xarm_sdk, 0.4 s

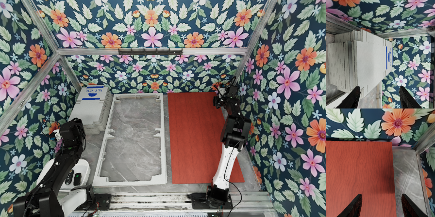R 601 -454 99, 69 1 -72, 2 -100 0, 59. L 347 410 205, 83 41 -37, 41 -1 91, 60. Camera -107 -62 916, 62 0 -79, -1 -100 0
right.set_servo_cartesian([601.0, -454.2, 99.4, 179.7, -43.9, 1.3])
right.set_gripper_position(541)
left.set_servo_cartesian([347.4, 409.7, 204.8, 112.2, -10.4, 112.2])
left.set_gripper_position(544)

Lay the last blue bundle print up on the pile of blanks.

right.set_servo_cartesian([601.0, -454.3, 99.2, 179.7, -43.9, 1.3])
right.set_gripper_position(546)
left.set_servo_cartesian([344.6, 409.6, 190.2, 115.2, -10.0, 112.0])
left.set_gripper_position(550)
